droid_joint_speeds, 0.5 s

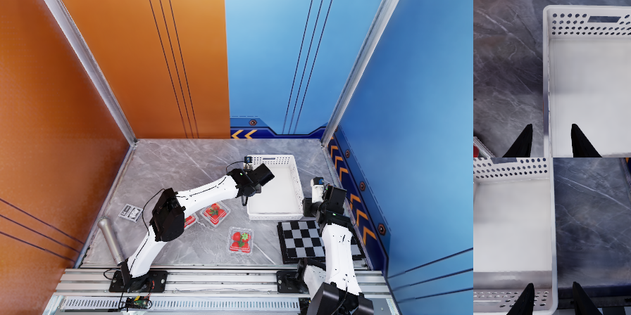R joints -19 53 34 -31 -16 -11, 265 -353 135, 67 4 -74, -1 -100 -7, 40. L joints -57 131 119 -52 -30 -52, 360 -108 133, 62 -5 -78, -2 -100 5, 40. Camera -132 -66 892, 65 1 -76, 1 -100 -1

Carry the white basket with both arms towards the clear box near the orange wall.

[0.00, 0.01, 0.00, 0.00, -0.01, 0.00, 0.57, 0.00, 0.00, 0.01, 0.00, 0.01, 0.01, 0.57]
